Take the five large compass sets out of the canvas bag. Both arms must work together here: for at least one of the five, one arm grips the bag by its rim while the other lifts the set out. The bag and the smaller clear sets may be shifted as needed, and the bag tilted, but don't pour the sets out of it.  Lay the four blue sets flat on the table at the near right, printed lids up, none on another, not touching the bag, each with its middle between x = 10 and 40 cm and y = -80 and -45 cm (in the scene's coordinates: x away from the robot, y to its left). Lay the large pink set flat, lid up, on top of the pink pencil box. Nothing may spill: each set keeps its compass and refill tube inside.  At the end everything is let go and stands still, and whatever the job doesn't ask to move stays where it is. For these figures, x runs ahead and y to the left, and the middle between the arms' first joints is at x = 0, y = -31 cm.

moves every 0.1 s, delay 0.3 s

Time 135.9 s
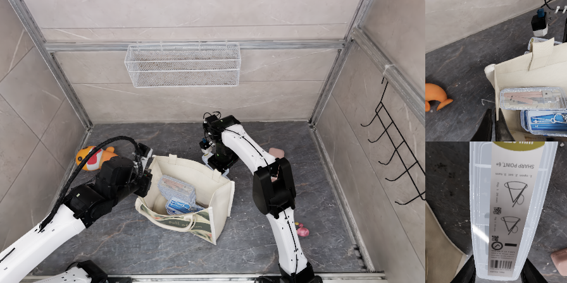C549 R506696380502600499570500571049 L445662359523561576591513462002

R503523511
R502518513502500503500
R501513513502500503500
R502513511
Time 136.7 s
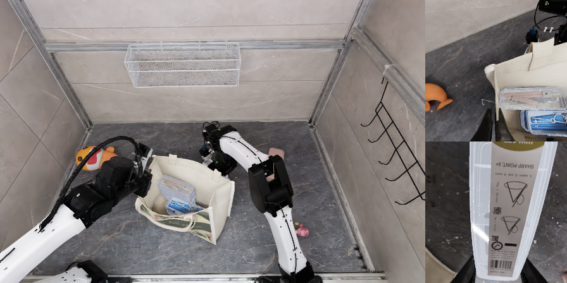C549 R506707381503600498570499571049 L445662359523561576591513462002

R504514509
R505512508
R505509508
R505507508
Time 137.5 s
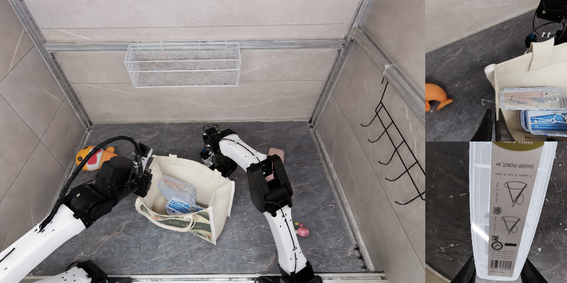C549 R506711381503600498570499571049 L445662359523561576591513462002

R500503500
R499502499
R499502498
R500502498
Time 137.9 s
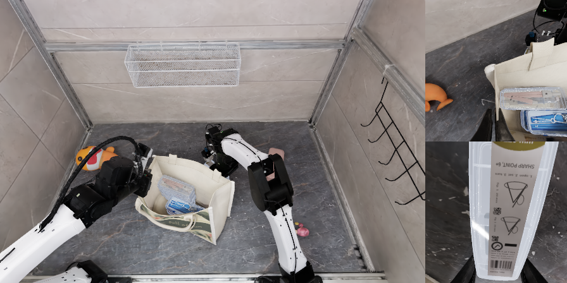C549 R507712383502600499570499571049 L445662359523561576591513462002

R500501498
R500501498
R500501498
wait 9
R500501499500499500514
R500501499500500500514
R500500500500500500510
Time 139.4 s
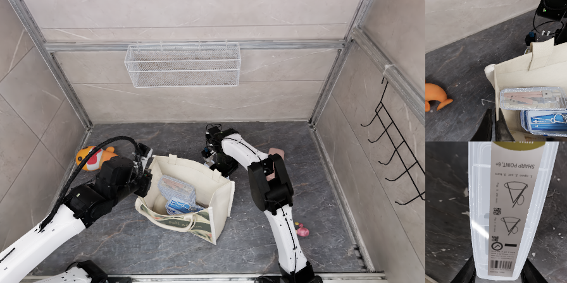C549 R507712384501600499570500571049 L445662359523561576591513462002

R498495504
R498494505
R498495505
R499479505
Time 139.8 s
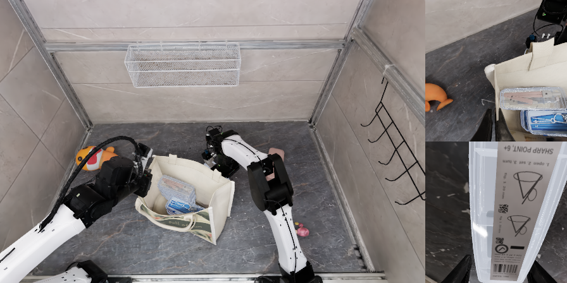C549 R508714382501600497570501571061 L445662359523561576591513462002

R500464504
R500447502503500500500
R502437497504500501500
R505429493508500503500
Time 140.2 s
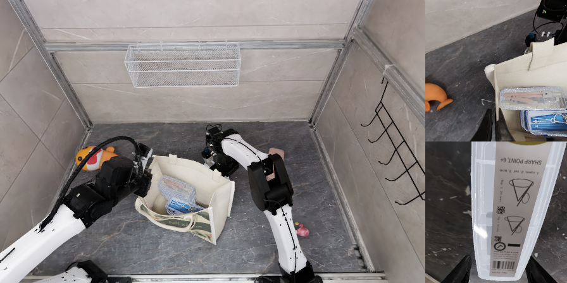C549 R507711383501600499570501571061 L445662359523561576591513462002

R506419491513500505500
R505408493519500508500
R503426497516500507500
R503428499518501508500
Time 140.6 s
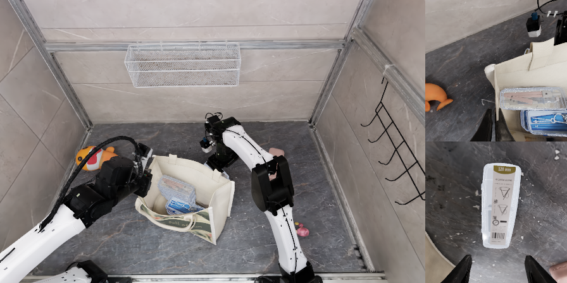C549 R506697385498600503570499571061 L445662359523561576591513462002

R502431496517500508500
R501424494519500509500
R494416482520498511500
R488415468519495512500
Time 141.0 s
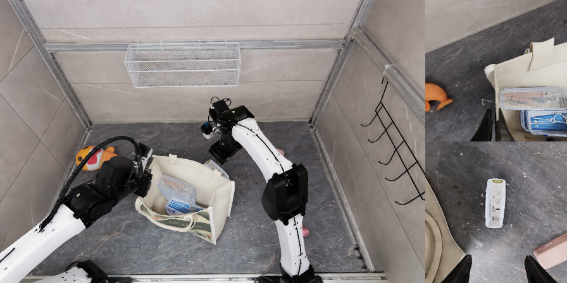C549 R506675384490598518570494571061 L445662359523561576591513462002

R484437456512493510500
R482457453506493508500
R482475454502494506500
R488488465499496504500
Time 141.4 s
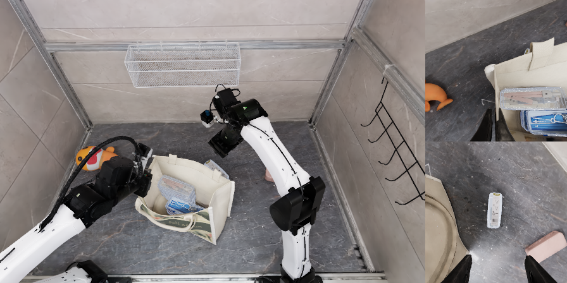C549 R504655380480592533568489572061 L445662359523561576591513462002

R488491464498496504500
R487489462498496505500
R485487454498495505500
R487485460499496505500
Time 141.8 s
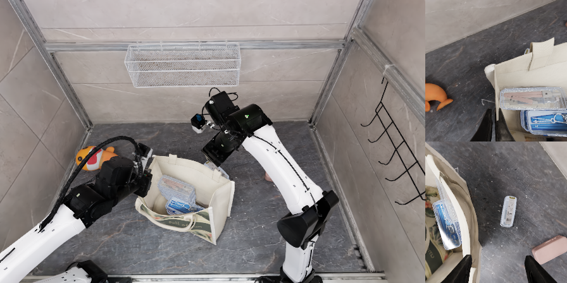C549 R498648367473590533562490578061 L445662359523561576591513462002

R488489462498496505500
R488494462497496503500
R485499456496495502500
R489497464497496503500
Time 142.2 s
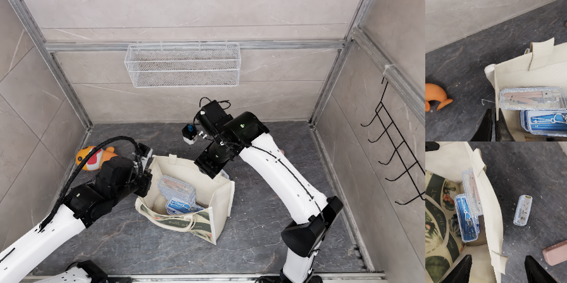C549 R493647356469591528556494582061 L445662359523561576591513462002

R493508474496497499500
R495519484494497495500
R493528487493497492500
R492538491492496489500
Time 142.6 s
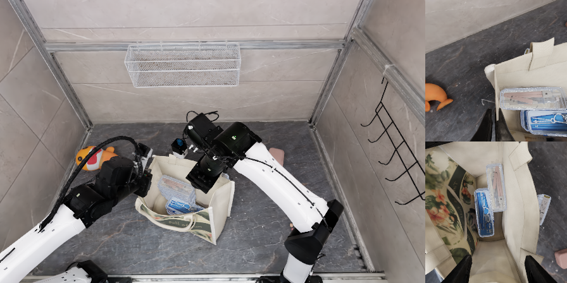C549 R487649345468593521550497587061 L445662359523561576591513462002

R493546494492496487500
R496548497492496486500
R498546498493496486500
R499544499494495487500
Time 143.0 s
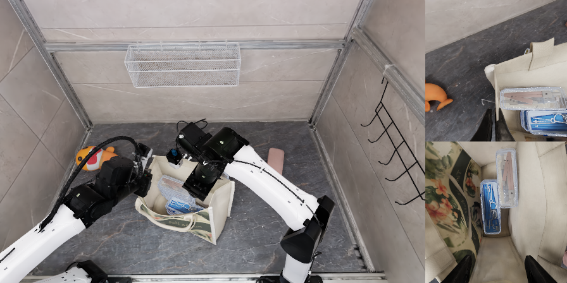C549 R486657341476596513546500589061 L445662359523561576591513462002

R500543499494495487500
R500530499497496491500
R499526497496495496500
R499523496496494499500
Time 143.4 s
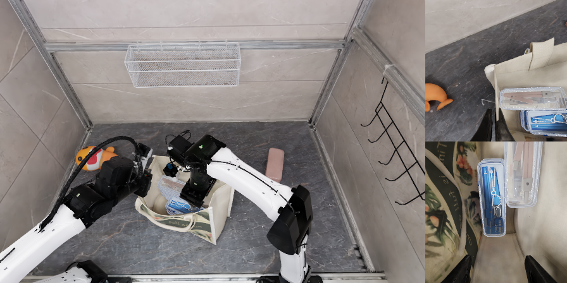C549 R485673341490600502544503590061 L445662359523561576591513462002

R499524495495494500500
R497522496495495501500
R497520496495496501500
R497516497495496502500
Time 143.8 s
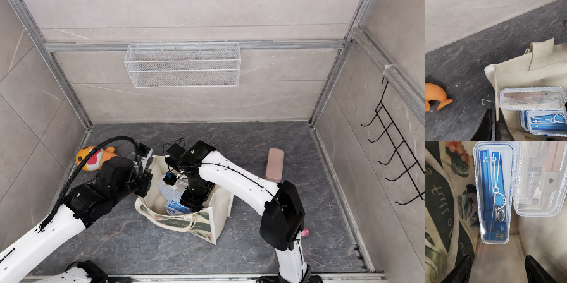C549 R485682340497600496540505592061 L445662359523561576591513462002

R498513497496497502500
R499512497496498502500
R500512497496498502500
R500512498496498502500
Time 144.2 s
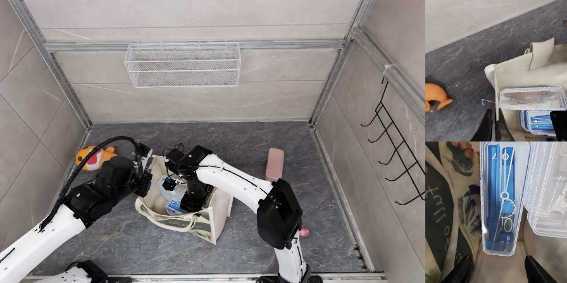C549 R484687338497600491536509593061 L445662359523561576591513462002

R500512498496498501500
R500510499497499501500
R500507498
R501504498
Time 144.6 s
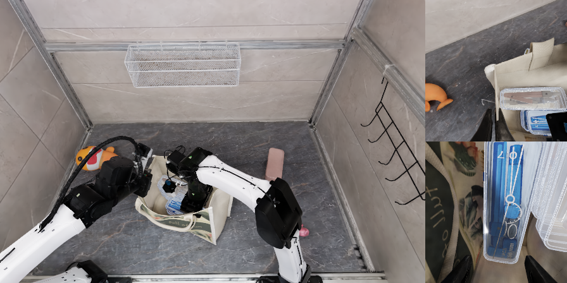C549 R483690338495599488534513593061 L445662359523561576591513462002

R502503499
R502503499
R503503499
R502502499
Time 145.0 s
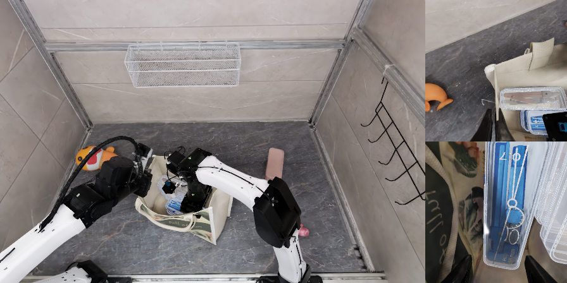C549 R483691338495599487533514593061 L445662359523561576591513462002

hold
hold
hold
R501501501502500499500
R502502503504500498500
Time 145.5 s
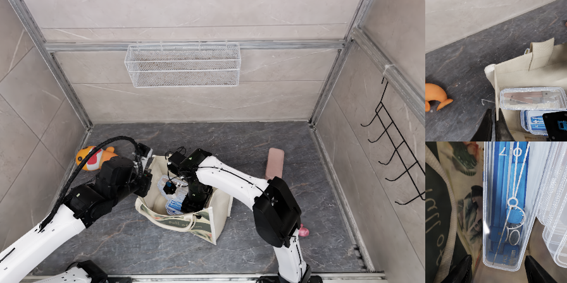C549 R483692337495599486533515593061 L445662359523561576591513462002

R502506503504500498500
R502507503504500498500
R501506502504500499500
R500505503504500499500
R499505503503500500500
R499505503503500500500
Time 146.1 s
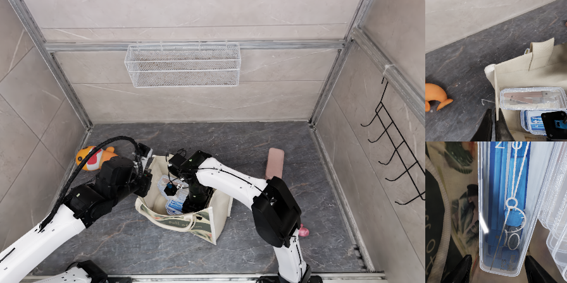C549 R484695338496599486533514593061 L445662359523561576591513462002

R499504503
R500503502504500499500
R500504503506500498500
R501503503505500498500
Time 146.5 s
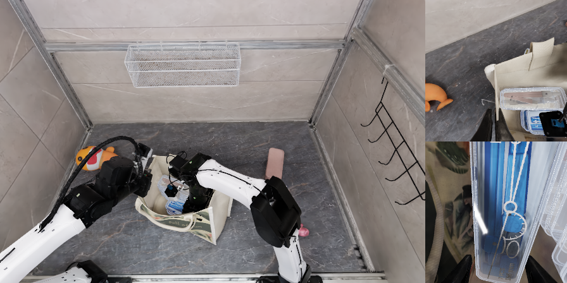C549 R484697338496599487533514593061 L445662359523561576591513462002

R500499502505500499500
R498497502504500499500
R498496501503500499500
R498496500503500499500
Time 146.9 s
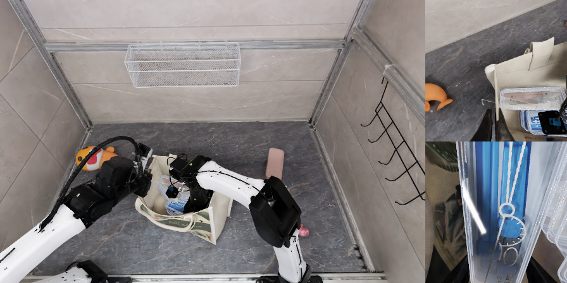C549 R485699338497599489533512594061 L445662359523561576591513462002

R498496500503500500500
R498496500
R499496501
R499496502
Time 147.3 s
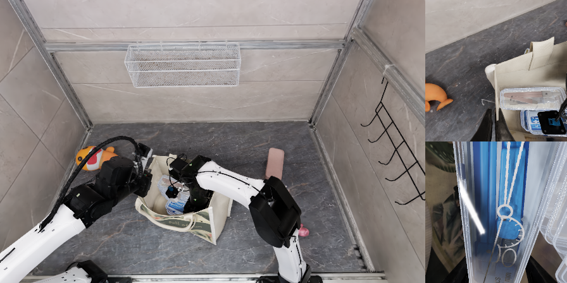C549 R485699339498599490533510594061 L445662359523561576591513462002

R499496501
R499496501
R499496501
R499496500
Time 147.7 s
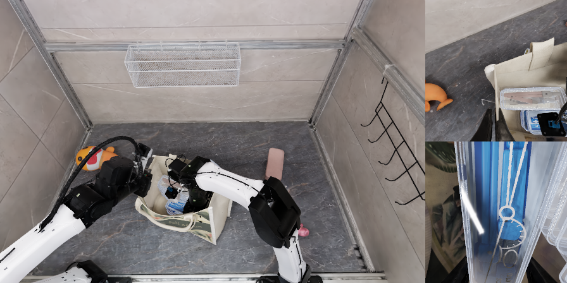C549 R485699339499600491533509594061 L445662359523561576591513462002

R499496500
R499498500
hold
hold
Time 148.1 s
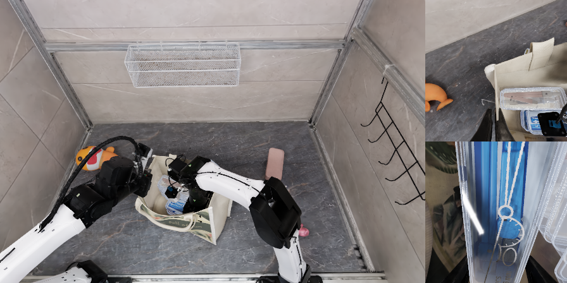C549 R485699339498600492533509594061 L445662359523561576591513462002

hold
R500501500503500498494
R500501500507500496494
R500501501506500496487
R502501501505501497487
R504501502502501498487
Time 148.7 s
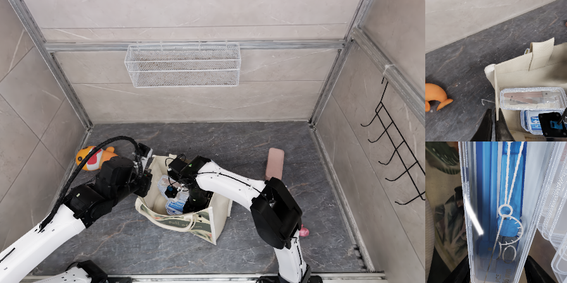C549 R484698339498600493533507594058 L445662359523561576591513462002

R503502501501501499494
R503502501501501499494
R503502501501501499494
R504502500501501498504
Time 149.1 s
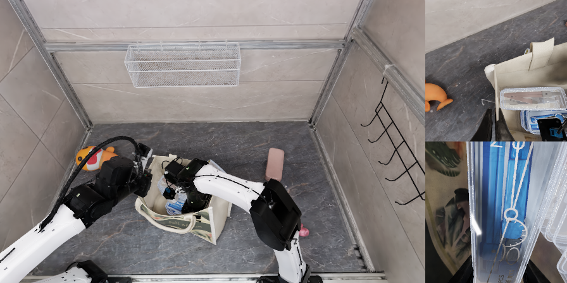C549 R484698338500600497533503594052 L445662359523561576591513462002

R504502500
R503502500
R502502500
R502502501
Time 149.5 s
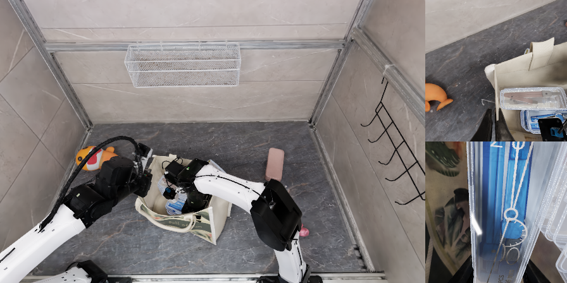C549 R484698339500600497533503594052 L445662359523561576591513462002

R502502500
R502502500
R502502500
R502501500
R502501500
R502501500
R502501500
R502501500
R502501500
R502501500
R502501500
R502501500
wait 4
R499499496495494503500
R497497491490488506500
R494495486486481509500
R491493482482476512500
R488493484485480512500
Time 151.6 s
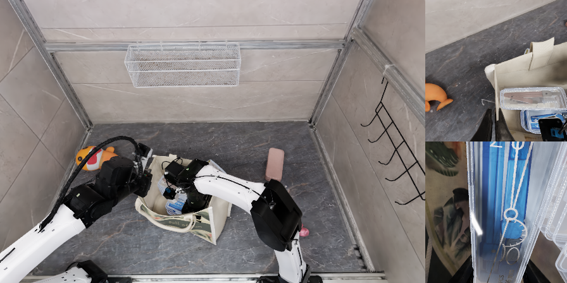C549 R484698339500600498533502594052 L445662359523561576591513462002

R485493487488484511500
R484478491492489512500
R483463494494491514500
R483447494495492517500
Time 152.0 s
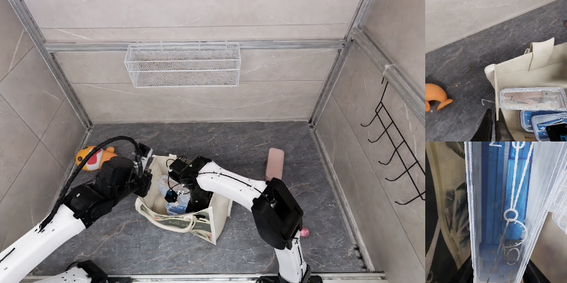C549 R486698336499599488521512597052 L445662359523561576591513462002

R484436495497493518500
R489433497501498518500
R493432500505503517500
R497438502508509515500
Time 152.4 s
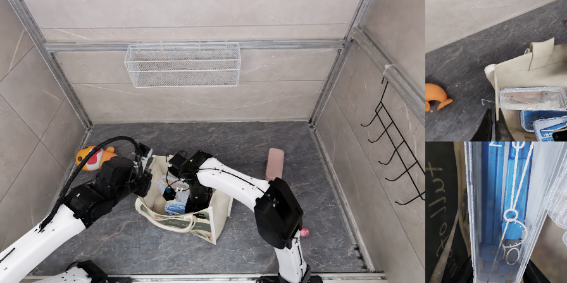C549 R485691336496599486518515597052 L445662359523561576591513462002

R498442506511513513500
R499445507512516513500
R499445507513518514500
R499440505513518517500
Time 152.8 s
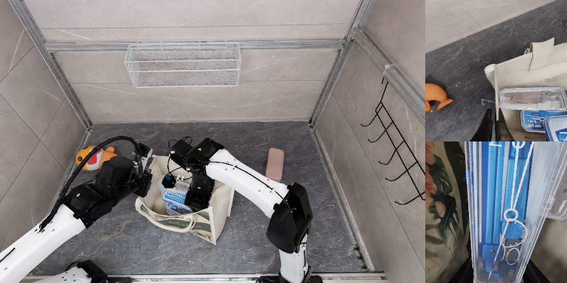C549 R485675337487599493524510597052 L445662359523561576591513462002

R498435504514517519500
R502434506514517521500
R505435506513516522500
R518450508509518518500
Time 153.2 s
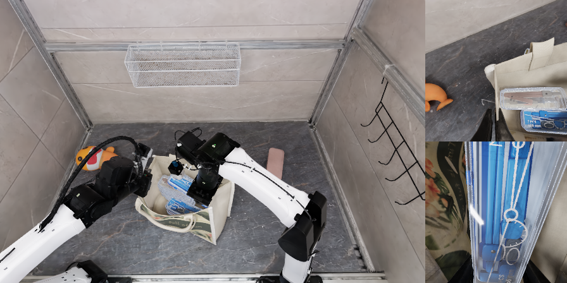C549 R489663339483598508544500590052 L445662359523561576591513462002

R528461511507519515500
R521473511505514512500
R520484513503513509500
R520490515502512509500
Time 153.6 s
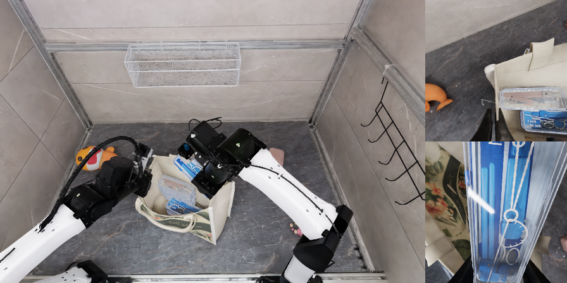C549 R494649341473593523562498579052 L445662359523561576591513461002

R516492514502510508500
R521490516504512509500
R521487517505512510500
R516487515505509510500
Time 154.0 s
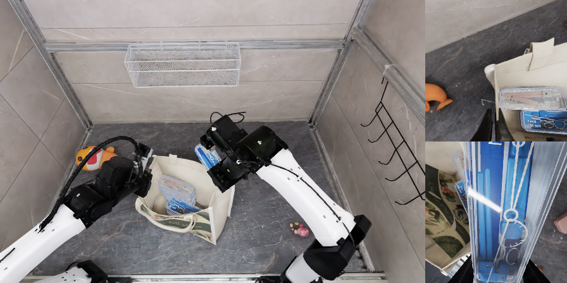C549 R505648345477593528577499564052 L445662359523561576591513461002

R517491520505511509500
R517496521504511508500
R513498520504509508500
R512504523504509507500
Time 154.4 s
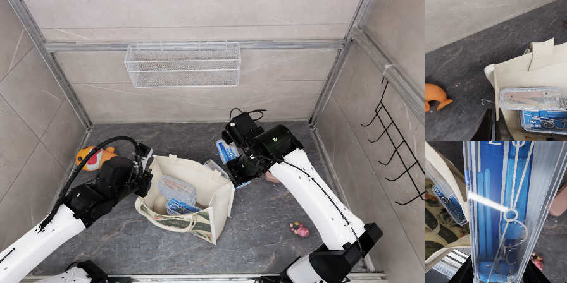C549 R517649349483594530588500548052 L445662359523561576591513461002

R508509523503507507500
R508514524502508506500
R504519525501506506500
R497525525500503505500
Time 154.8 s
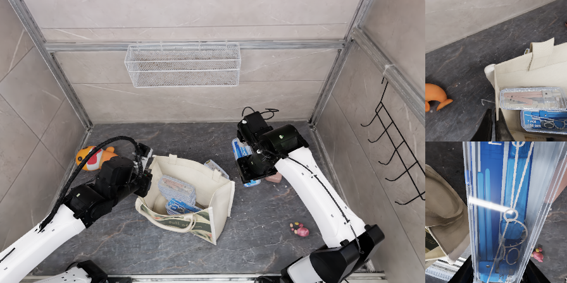C549 R526655353490595528594501533052 L445662359523561576591513461002

R493531526498501504500
R489524524500499505500
R489525524500499505500
R489526524500499505500
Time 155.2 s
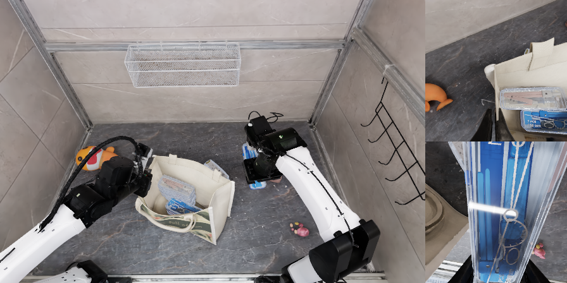C549 R532665355495597522598500521052 L445662359523561576591513461002

R490533525498500504500
R489527523498499504500
R489528522498499504500
R490529522498499505500
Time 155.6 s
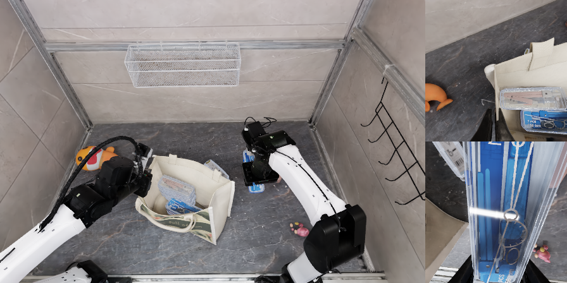C549 R533676358499599514599499517052 L445662359523561576591513461002

R491536523497500504500
R491530521497500504500
R490531520498499505500
R490532519499499505500
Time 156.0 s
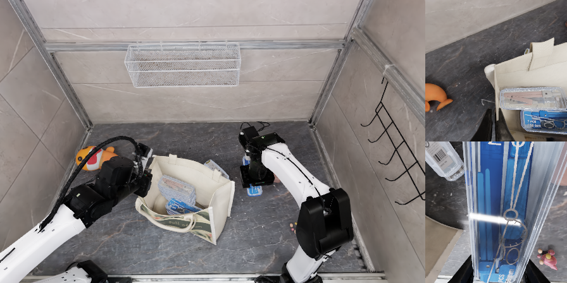C549 R533687360502600506599497513052 L445662359523561576591513461002

R491537518498499505500
R490529517499499505500
R490526516502498506500
R489522515504497507500
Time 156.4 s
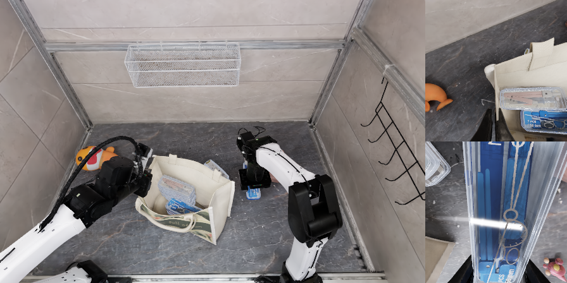C549 R534699362505600498599495510052 L445662359523561576591513461002

R489522514504497507500
R489521514503497507500
R489518515503497507500
R489512514504496507500
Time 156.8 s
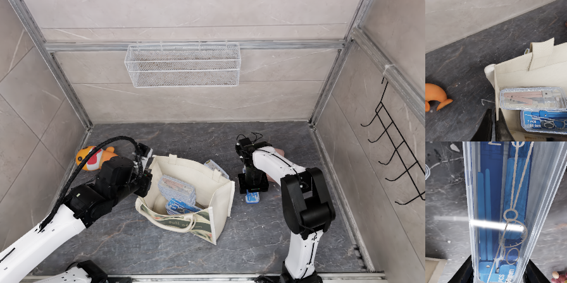C549 R534708363506600496599494509052 L445662359523561576591513461002

R489510513504496507500
R489509512503496507500
R489510512503496507500
R489511512502496507500
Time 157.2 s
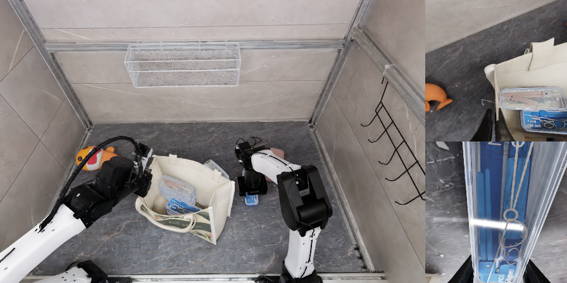C549 R534713364506600496599494508052 L445662359523561576591513461002

R489511511502496507500
R489509511502496507500
R489506510502496507500
R489503510502496507500
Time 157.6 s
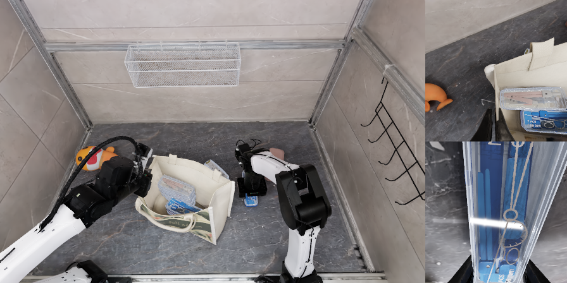C549 R534716364506600496599494508052 L445662359523561576591513461002

R490503509502496506500
R490503509502496506500
R491503509502496506500
R491503509502497505500
R492502508502498504500
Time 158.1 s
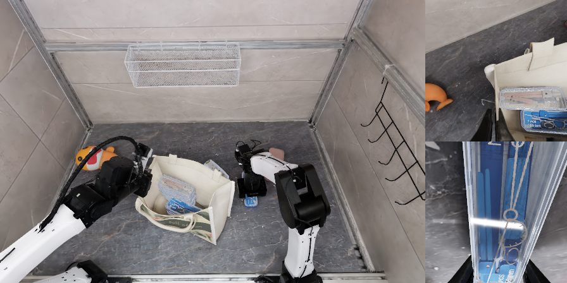C549 R534717364506600496600495508052 L445662359523561576591513461002

R493502507502498503500
R494502506502498502500
R494502506502498502500
R495502506
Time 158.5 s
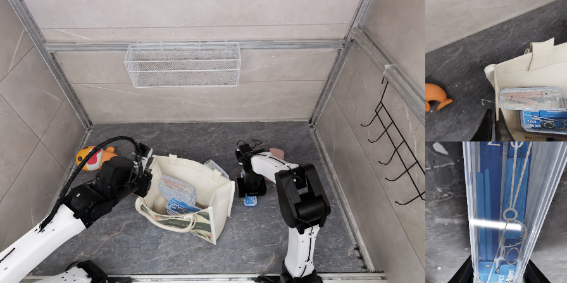C549 R533717365503600497599497510052 L445662359523561576591513461002

R496502505
R497502504
R498502503
R499502503
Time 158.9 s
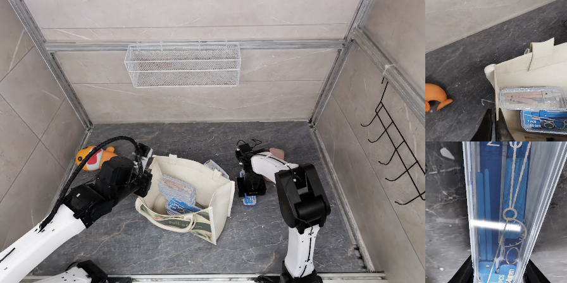C549 R532717366502600498599499510052 L445662359523561576591513461002

R499502503
R499502503500500500514
R499502503500500500511
R499500501500500500507
R500495499
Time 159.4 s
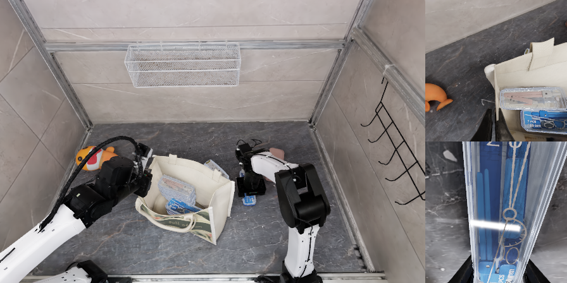C549 R532717366501600498599499511054 L445662359523561576591513461002

R501495498
R501495497
R501480498
R501464498
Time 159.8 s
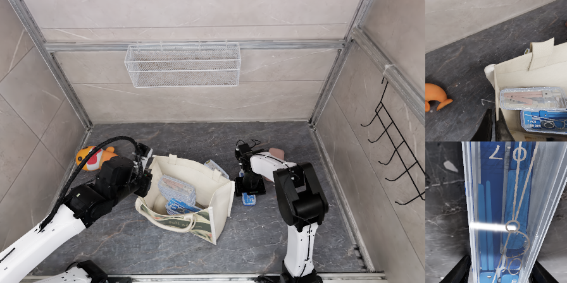C549 R532719367501600499599499511063 L445662359523561576591513461002

R500445497502499501500
R500431494504498501500
R500423487508495502500
R499421481511493503500
R498422476513490503500
